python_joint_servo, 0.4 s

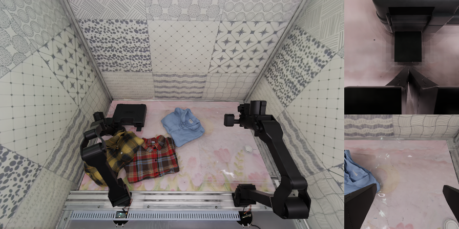R joints 1 71 73 -46 -1 1, 351 -295 269, 73 3 -68, 1 -100 -2, 86. L joints 26 112 71 -25 10 24, 406 464 19, 42 0 -91, -1 -100 -1, 0. Camera -115 61 868, 63 0 -78, 0 -100 1
right.servo_j([0.015, 1.237, 1.281, -0.796, -0.013, 0.019])
right.gripper.move(0.086)
left.servo_j([0.446, 1.963, 1.232, -0.436, 0.181, 0.419])
left.gripper.move(0.000)

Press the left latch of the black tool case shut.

left.servo_j([0.436, 1.995, 1.260, -0.433, 0.173, 0.412])
